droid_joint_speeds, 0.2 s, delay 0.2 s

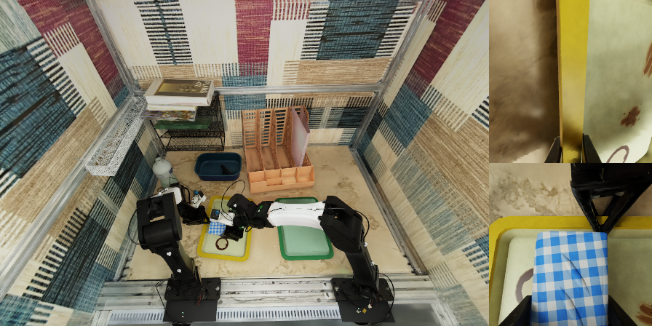R joints 64 120 85 -15 -12 -15, 206 199 67, 8 66 -75, 99 -12 0, 59. L joints 16 97 51 -50 30 22, 257 291 22, 4 -50 -86, -9 -86 50, 15. Camera -160 91 882, 66 3 -75, 1 -100 -3

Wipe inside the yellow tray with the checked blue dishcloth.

[-0.07, 0.21, 0.04, 0.09, -0.05, -0.10, 0.80, 0.00, 0.00, 0.00, 0.00, 0.00, 0.00, 1.00]
